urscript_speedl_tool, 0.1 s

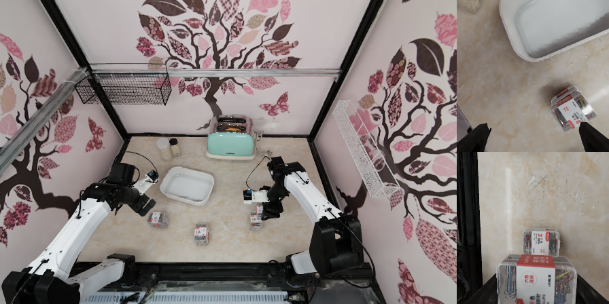R 135 750 327, -33 93 -13, -2 13 99, 69. L -340 723 366, 5 91 41, 77 23 -59, 92. Camera 890, 0 77 64, 100 0 0

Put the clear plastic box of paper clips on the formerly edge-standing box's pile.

speedl(in_tool([-0.007, 0.024, 0.113, -0.09, 0.03, -0.06]), a=5) # right
rq_move(116) # right
speedl(in_tool([0.000, 0.000, 0.000, 0.00, 0.00, 0.00]), a=5) # left
rq_move(1) # left
